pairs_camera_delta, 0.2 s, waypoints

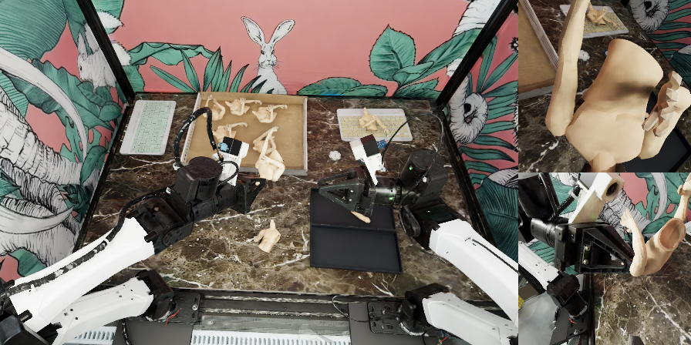R 137 31 642, -99 -5 9, 10 -47 88, 27. L -1 21 690, 71 -25 66, 70 22 -67, 14. Camera 831, -1 -54 -84

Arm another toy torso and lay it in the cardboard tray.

R: position x=+17 y=-3 z=+68 rotation rx=-3.4 ry=+15.5 rz=+7.6 grip=+1 | L: position x=+12 y=-15 z=-7 rotation rx=-2.4 ry=+0.7 rz=+3.9 grip=-14
